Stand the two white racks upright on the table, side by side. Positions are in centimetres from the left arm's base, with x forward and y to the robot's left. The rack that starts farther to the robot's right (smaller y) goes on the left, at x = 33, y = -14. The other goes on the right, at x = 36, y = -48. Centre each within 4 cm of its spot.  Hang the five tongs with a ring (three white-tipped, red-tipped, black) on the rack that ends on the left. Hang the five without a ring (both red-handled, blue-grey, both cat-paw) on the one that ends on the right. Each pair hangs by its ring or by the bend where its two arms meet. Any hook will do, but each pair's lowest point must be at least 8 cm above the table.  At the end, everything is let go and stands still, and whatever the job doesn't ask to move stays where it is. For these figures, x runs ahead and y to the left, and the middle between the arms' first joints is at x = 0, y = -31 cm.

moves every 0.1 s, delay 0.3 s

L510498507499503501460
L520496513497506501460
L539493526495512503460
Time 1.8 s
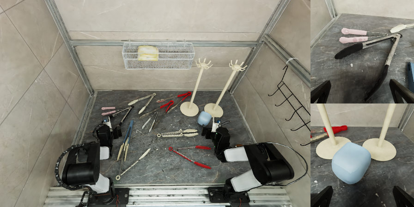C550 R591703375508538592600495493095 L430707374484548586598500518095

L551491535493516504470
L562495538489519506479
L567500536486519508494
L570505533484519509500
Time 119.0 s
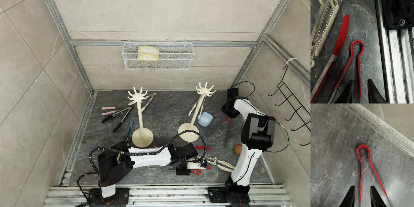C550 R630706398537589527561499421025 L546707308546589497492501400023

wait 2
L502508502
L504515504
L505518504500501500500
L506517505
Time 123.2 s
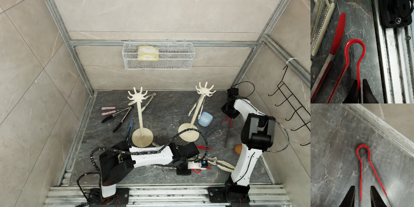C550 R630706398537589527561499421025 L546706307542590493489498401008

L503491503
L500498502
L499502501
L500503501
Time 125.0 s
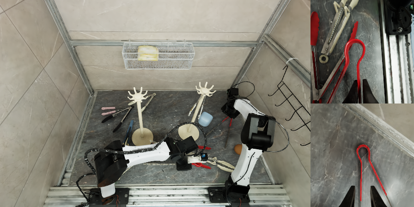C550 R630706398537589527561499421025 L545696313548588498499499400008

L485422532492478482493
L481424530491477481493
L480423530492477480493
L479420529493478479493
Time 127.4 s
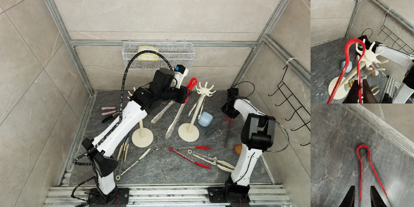C550 R630706398537589527561499421025 L541618367581538544558457430008

hold
hold
L501504498497500500493
L503507496495499499493
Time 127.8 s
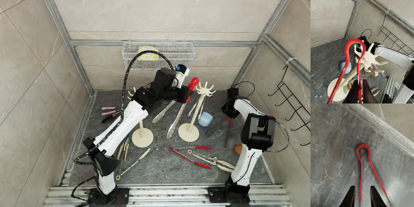C550 R630706398537589527561499421025 L542618367582537544557457430008

L505509494492499499493
L506513493491499499493
L506516494489499500493
L506518495489499501493
L506520496488499501493
L506520495488499502493
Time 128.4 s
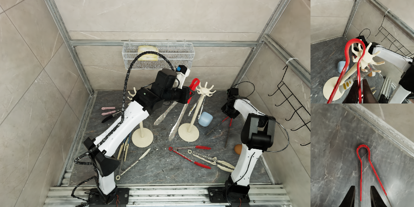C550 R630706398537589527561499421025 L544618365582537543556453432008

L503516495491499502493
L501512495494499502493
L499508496496500502493
L498507496497500502493
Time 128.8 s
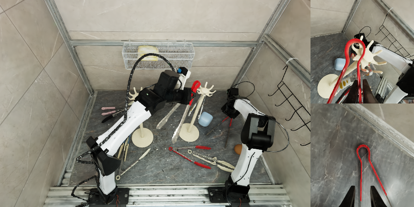C550 R630706398537589527561499421025 L545621365582539541557447437008

L498507496497500502493
L498507496497500502493
L498507496497500502493
L499506497
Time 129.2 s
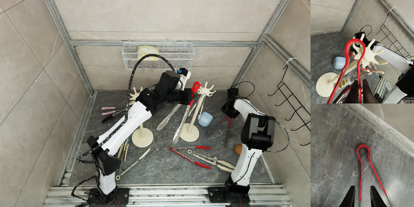C550 R630706398537589527561499421025 L546622365582541541557445439008

L499504498
L499503499
hold
hold
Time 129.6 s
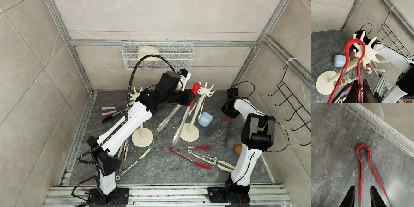C550 R630706398537589527561499421025 L546623364581542540558445440008

hold
hold
hold
hold
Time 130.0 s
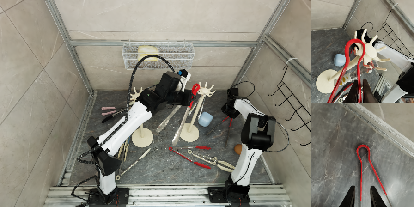C550 R630706398537589527561499421025 L546624364581543539558445441008

L499500500503501498493
L499502500505501496493
L499500500508502494493
L499497501510502492493
L500497502511503492493
L501497502512503492493
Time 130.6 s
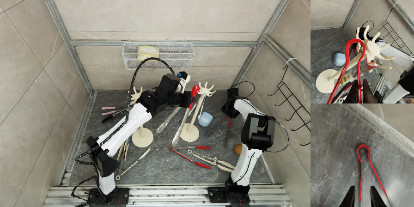C550 R630706398537589527561499421025 L546627363582542539558444440008

L501498501513504492493
L500498502513504492493
L500499502512504491493
L501499502511504491493
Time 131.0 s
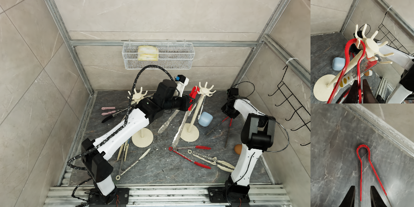C550 R630706398537589527561499421025 L546628363585533541553446435008

L502499501510503487493
L504499501508502485493
L505499500507502482493
L507498500505502481493
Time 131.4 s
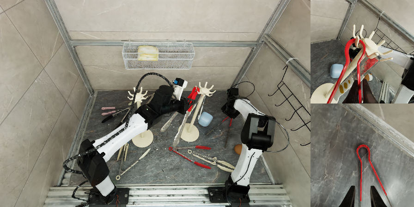C550 R630706398537589527561499421025 L546630364588521542547448428008

L507498500505502480493
L508498502506502480493
L510498503507502479493
L512498502507501478493
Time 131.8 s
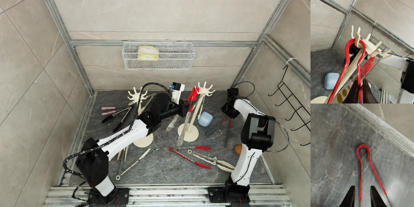C550 R630706398537589527561499421025 L547632364590504543539447425008

L510497501506501481493
L508497500506501484493
L505497500504501489493
L504497499503501493493
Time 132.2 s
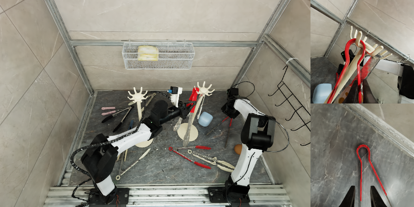C550 R630706398537589527561499421025 L549633365589485542528445421008

L503497498502501496493
L503497498502501497493
L503499498
L504500498
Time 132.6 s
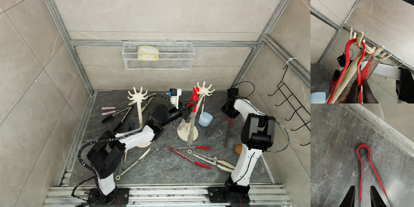C550 R630706398537589527561499421025 L550633365588476542523444420008

L503501499
L502501500
L502501500
hold
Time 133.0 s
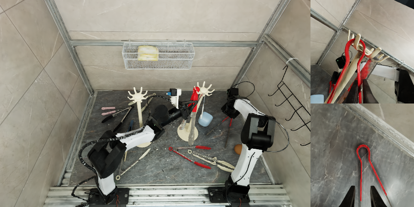C550 R630706398537589527561499421025 L551632365587473541521445419008

hold
hold
hold
L501501500500500501514
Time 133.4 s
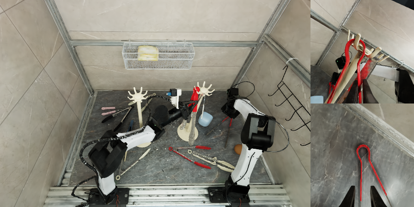C550 R630706398537589527561499421025 L551632365587472541521445419008

hold
hold
L500501501500500501493
L500501501500500501495
hold
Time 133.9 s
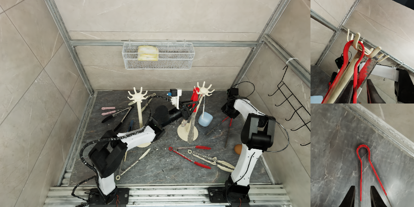C550 R630706398537589527561499421025 L551632365587473541521445419020

hold
hold
L492501497
L486501494
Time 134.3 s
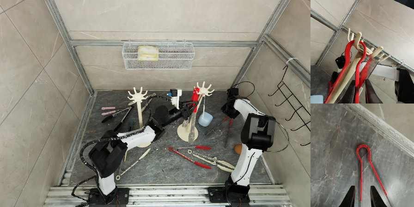C550 R630706398537589527561499421025 L551632365587473541521445419015

L477502490
L469499486
L469493486
L473490488502500497500
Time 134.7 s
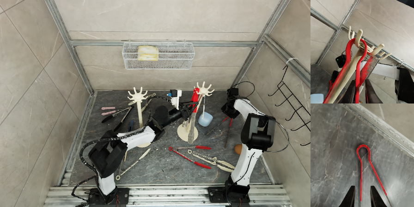C550 R630706398537589527561499421025 L551634364588474541521444420015

L482490491502500497500
L488493494502500497500
L490493496501500497500
L491493496501500497500
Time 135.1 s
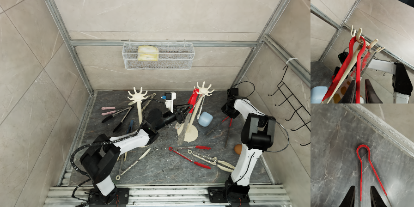C550 R630706398537589527561499421025 L544635361588476541522444420015

L491493496
L491493496
L492492496
L494492498
L496493499
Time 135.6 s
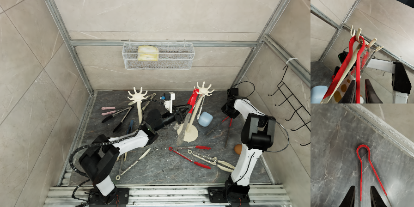C550 R630706398537589527561499421025 L543635361588475541522445420015

L498494499
L499496500
L499496500
L499497500
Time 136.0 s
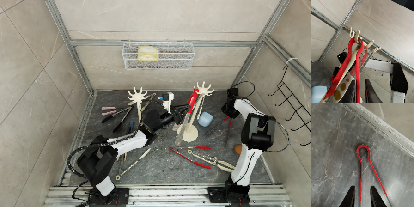C550 R630706398537589527561499421025 L542634360588474541521444420015

L499498500
hold
hold
hold
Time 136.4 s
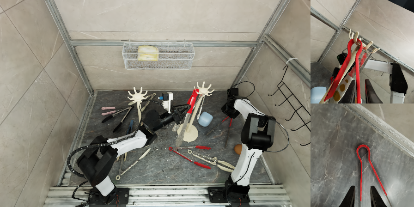C550 R630706398537589527561499421025 L541634360587473541520444419015

hold
hold
R501508502
R501515505
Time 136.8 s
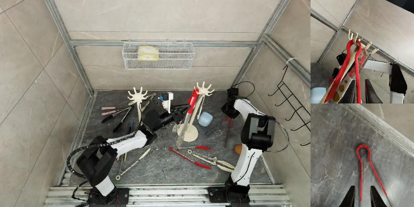C550 R630706398537589527561499421025 L541633360587473540520445419015

R501520506
R501523506
R500517504
R500511502
R500508500
R500507499
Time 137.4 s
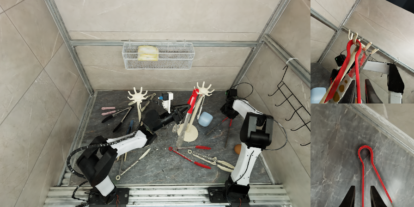C550 R630710399537589527561499421025 L541633360587473540520445419015

R500508498
R500509497
R500513497
R500515498
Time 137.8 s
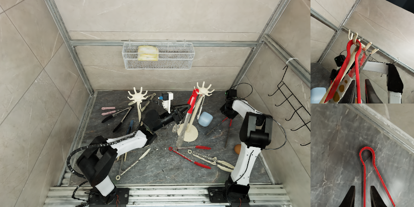C550 R630710400537589528561499421025 L541633360587473540520445419015

R500517499
R501517500
R501516500
R501514500
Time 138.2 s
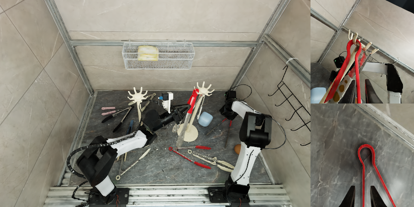C550 R630714399537589527561499421025 L541633360587473540520445419015

R501510501
R501505501
R501503501
R501502500
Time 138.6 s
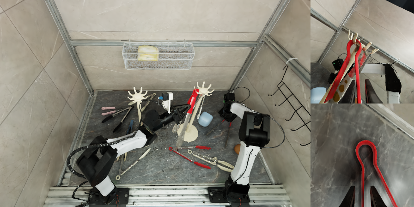C550 R630718399537589527561498421025 L541633360587473540520445419015

R501502499500500501475
R501502499500500501475
R501502499500500501491
R501502499500500501494
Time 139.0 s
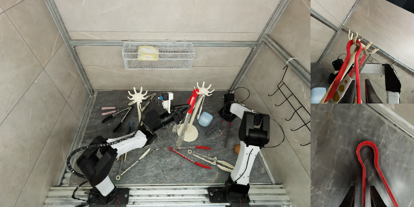C550 R630719399537589527561499421017 L541633360587473540520445419015

R500502499500500501494
R500502499500500501494
R500490499
R500478499
R499459497
R499439497
R499433499
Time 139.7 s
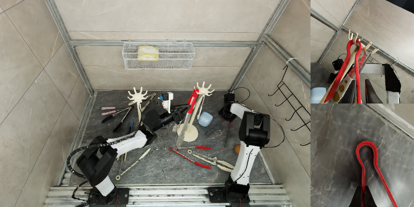C550 R631719399537589528562499421007 L541633360587473540520445419015

R499431502504500498494
R499446500504500498494
R499462499503500498494
R499473498
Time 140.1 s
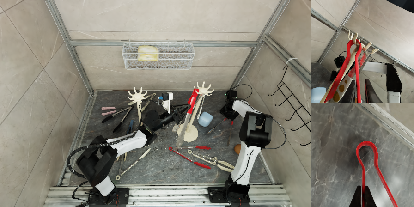C550 R630711398534591524562498421007 L541633360587473540520445419015

R499474501503500498494
R500473502504500498494
R500473503504500498494
R500473504505500497494
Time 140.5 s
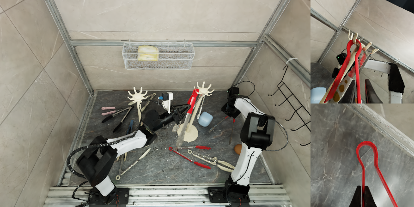C550 R630706398534591524562498421007 L541633360587473540520445419015

R501478505505500497494
R502487503503500498494
R502498501
R501504500
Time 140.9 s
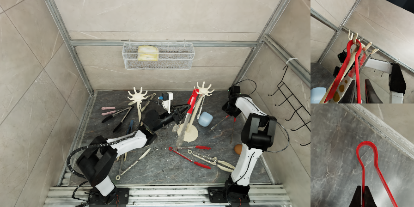C550 R630701398535590526561499421007 L541633360587473540520445419015

R501505499
R501505500
R500505500
R500505500
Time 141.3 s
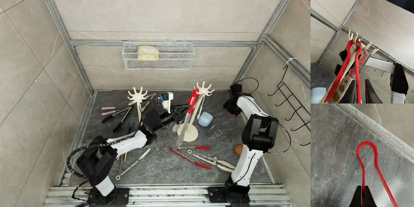C550 R631698398536589528561501421007 L541633360587473540520445419015

R500505500
R499505500
R499505500
R499505500
R494494497500496502494 L499506493503499505506
R489483494502492504494 L498511486505498510506
R478462488505483508494 L489520475509498520500
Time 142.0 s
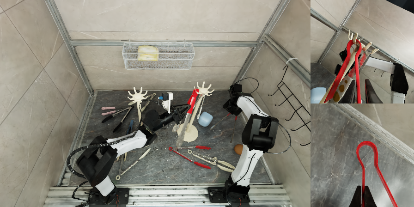C550 R631698398536589528561500421007 L541633360587473540520445419015

R469442482509476511494 L482528468512498528500
R460422476514470513494 L466539466514499535500
R455414474517466514494 L453549468515499540500
R453419469517463514494 L442561476511500542500
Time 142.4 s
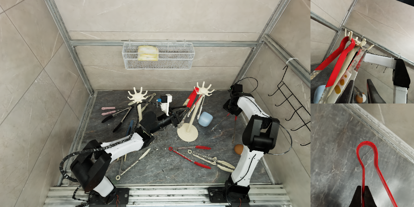C550 R628695397531590531567502426007 L537633355588477541527453416021

R451427466517461513494 L435569484507499542500
R447433464518460513494 L434576490501500540500
R444433462520460513494 L434580492496500538500
R443431460523460512494 L434579497490500535500
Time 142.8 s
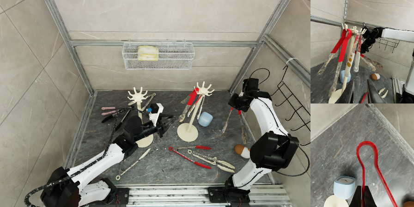C550 R618668390510584553585520451007 L520638345590496544542482411021

R442429459525460512494 L434575499487500532500
R441426458528459511494 L434567507484500528500
R440424456530459511494 L435555512483500524500
R441421455532460511494 L440541524483502521500
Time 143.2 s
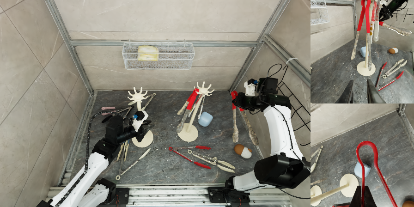C550 R605648379483573567593534487007 L495654347581524553554502416021

R442420452534460510494 L445534530484503519500
R445438460529466509494 L452532537485507517500
R448457467525471508494 L455532542486508516500
R457480481517480506494 L460537547486510516500
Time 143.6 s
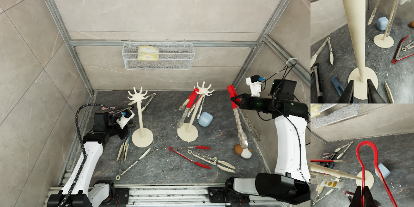C550 R592629367454553571588540527007 L471670358566552555561505421021

R465496492511486505494 L462542549487511516500
R478496498508491504494 L466547550487512516500
R488491500507494504494 L469551550488512516500
R493486498508496503494 L472554550488512516500
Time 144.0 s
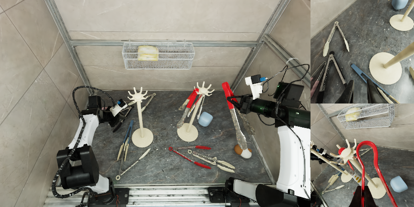C550 R579619359436537567577536553007 L455678377558568546557508418021

R493487497507496503494 L474556548489512516500
R493489496506496503494 L475552541490510514500
R493490495505496503494 L476549533491508513500
R493490494505496503494 L481539518491505509500
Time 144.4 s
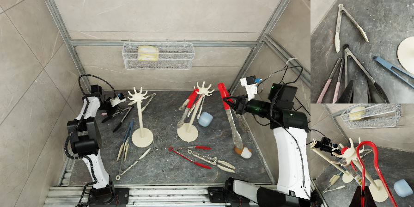C550 R577621360434536566575536555007 L444691399549579537545514412021

R494492495504496502494 L484531508491503506500
R496496497502497501494 L490523496490501502500
R498499499 L495519490490500500500
L499519486490500499500
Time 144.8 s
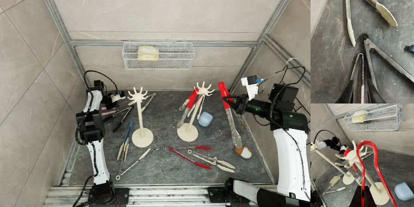C550 R576619359432532566573535558007 L436701415540585535536520409021

L502519487490500498500
R501502501 L502518487490500498500
R501502501 L503518488490500498500
R501502501 L502516489491500498500
